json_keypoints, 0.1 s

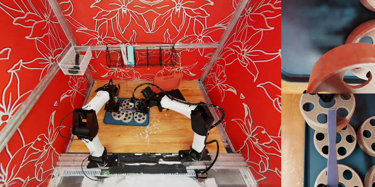R 295 63 142, 10 64 -76, 99 -17 -1, 12. L 314 240 99, 0 0 -100, -9 -100 0, 41. Camera -143 45 865, 64 -2 -77, -5 -100 -2
{"right": {"points": [282.3, -13.8, 233.5, 278.8, 65.7, 142.2, 310.2, 60.3, 142.0]}, "left": {"points": [314.1, 240.1, 219.4, 311.0, 210.0, 99.4, 316.7, 270.6, 99.5]}}

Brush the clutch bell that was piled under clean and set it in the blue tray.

{"right": {"points": [276.1, -7.3, 233.2, 278.4, 67.1, 138.6, 298.0, 63.5, 138.3]}, "left": {"points": [314.1, 240.3, 219.4, 314.3, 220.1, 99.4, 313.7, 260.4, 99.4]}}
